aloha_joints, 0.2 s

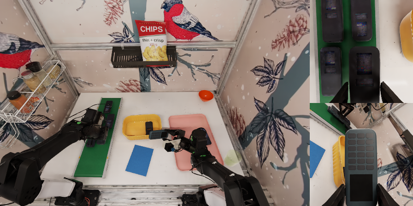R joints 15 65 17 33 -43 -66, 271 -117 166, 52 83 -19, 57 -16 81, 45. L joints -13 76 50 -40 -5 -13, 296 247 103, 41 0 -91, 1 -100 0, 46. Camera -131 -86 847, 68 4 -74, 4 -100 -1
[-0.232, 1.319, 0.873, -0.703, -0.083, -0.232, 0.52, 0.256, 1.132, 0.289, 0.578, -0.745, -1.157, 0.51]

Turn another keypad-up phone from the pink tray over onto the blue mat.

[-0.207, 1.377, 0.835, -0.631, -0.064, -0.230, 0.40, 0.286, 1.338, 0.318, 0.902, -0.875, -1.265, 0.39]
